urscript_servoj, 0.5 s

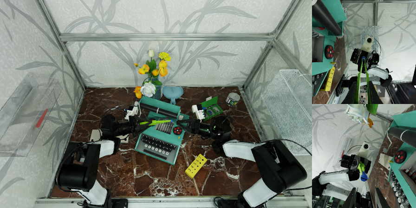R joints 22 97 37 62 -51 71, 324 -33 199, 29 96 1, 34 -9 -93, 30. L joints -5 95 35 64 69 -94, 325 109 201, 23 -97 2, 0 2 100, 18. Camera -79 74 873, 61 0 -79, 0 -100 0
servoj([0.3781, 1.6918, 0.6470, 1.0793, -0.8933, 1.2386]) # right
rq_move(175) # right
servoj([-0.0899, 1.6596, 0.6041, 1.1221, 1.2087, -1.6377]) # left
rq_move(208) # left

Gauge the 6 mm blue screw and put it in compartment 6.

servoj([0.3801, 1.6796, 0.6483, 1.0707, -0.8820, 1.2351]) # right
rq_move(173) # right
servoj([-0.0899, 1.6527, 0.6040, 1.1199, 1.2088, -1.6377]) # left
rq_move(216) # left
